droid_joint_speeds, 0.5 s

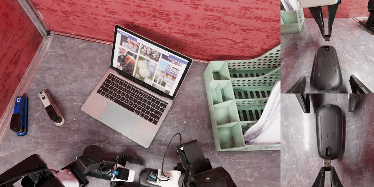R joints 31 100 68 -56 -15 -61, 251 -110 64, -9 22 -97, 100 5 -9, 13. L joints -30 121 29 68 55 20, 244 5 29, 4 -97 -24, -100 -4 -1, 76. Camera 242 -4 761, 38 10 -92, 23 -97 -1

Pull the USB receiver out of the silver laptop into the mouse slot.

[0.00, 0.00, 0.00, 0.00, 0.00, 0.00, 1.00, -0.01, -0.01, 0.00, -0.01, -0.02, 0.01, 0.19]
